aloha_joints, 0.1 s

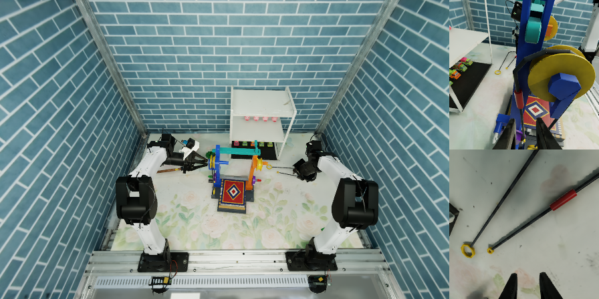R joints -6 100 71 -45 -7 49, 376 -322 72, 28 10 -95, -76 -58 -28, 25. L joints 0 105 84 -63 76 75, 348 138 225, 2 -97 -24, -99 -5 15, 23. Camera -122 58 892, 63 -1 -78, -1 -100 0
[-0.008, 1.829, 1.468, -1.104, 1.326, 1.306, 0.25, -0.104, 1.747, 1.234, -0.779, -0.128, 0.849, 0.27]

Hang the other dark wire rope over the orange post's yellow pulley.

[-0.008, 1.829, 1.468, -1.104, 1.326, 1.306, 0.25, -0.164, 1.852, 1.359, -0.920, -0.166, 1.012, 0.27]
